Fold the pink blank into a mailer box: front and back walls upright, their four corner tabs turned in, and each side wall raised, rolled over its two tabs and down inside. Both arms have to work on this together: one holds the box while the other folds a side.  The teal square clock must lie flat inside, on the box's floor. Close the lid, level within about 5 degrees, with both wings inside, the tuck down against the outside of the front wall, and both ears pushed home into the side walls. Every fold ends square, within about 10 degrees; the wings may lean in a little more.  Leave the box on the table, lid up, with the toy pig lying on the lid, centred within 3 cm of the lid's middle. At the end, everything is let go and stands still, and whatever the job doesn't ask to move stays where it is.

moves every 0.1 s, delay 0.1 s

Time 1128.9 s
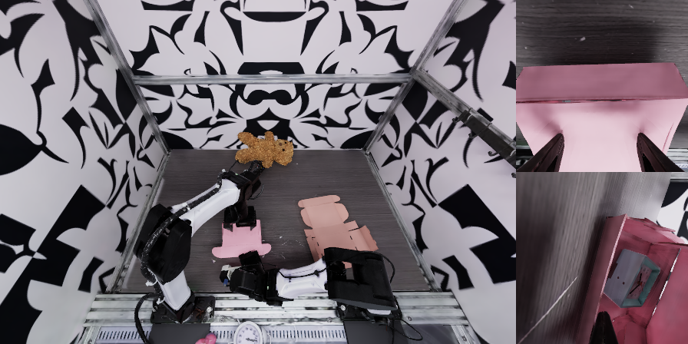C551 R492689312471552581474415545000 L489677326501599485600499502069

R489493483500493507500 L500507497
R487491488499494506500 L500512495
R485489491499494506500 L501517496
R485489492499494506500 L502517499
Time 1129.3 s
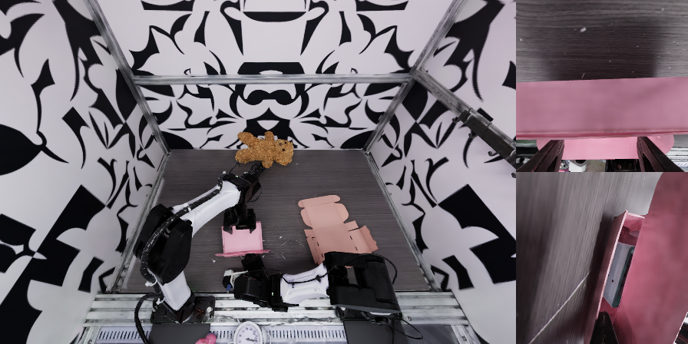C551 R493690309469550581474414544000 L488679323501598482600500502069

R485489492499495505500 L504514503
R485489492498494505500 L504514506503500499500
R485490492498495504500 L505514508503500499500
R486491492498495505500 L505513508503501499500
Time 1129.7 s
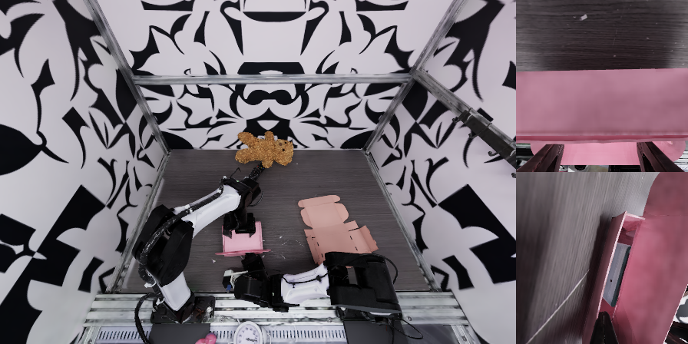C551 R493689309468550581475413543000 L488682321500598481600500502069

R487492493498496505500 L505514507503501499500
R489494495499497504500 L504516507
R492495498499499504500 L504517506
R495497501 L503516506
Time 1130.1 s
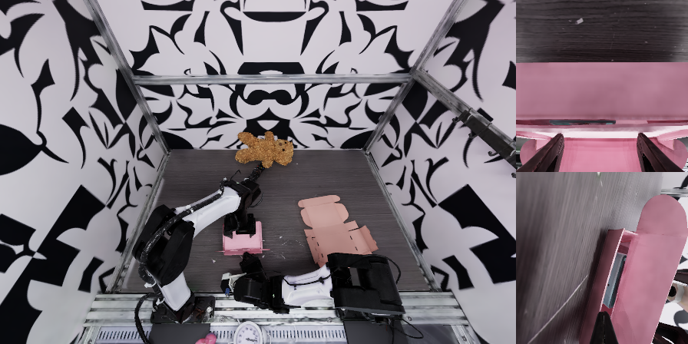C551 R490688305461552576473415544000 L488685322501599483600499502069

R500495507502504502500 L502515505
R503492513504506503500 L501512503
R502491513504506503500 L500510502
R502491511504506503500 L500508501
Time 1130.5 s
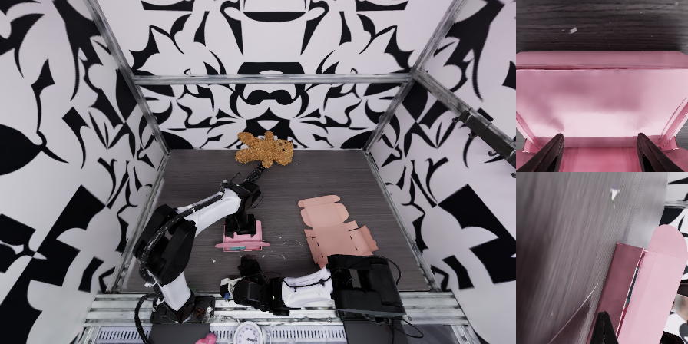C551 R489689303460554574471416545000 L489686323503599485600498502069

R501491510504505503500 L499507500
R501493507503504503500 L499507500
R501497504502503502500 L499506500
R500498502 L499503500
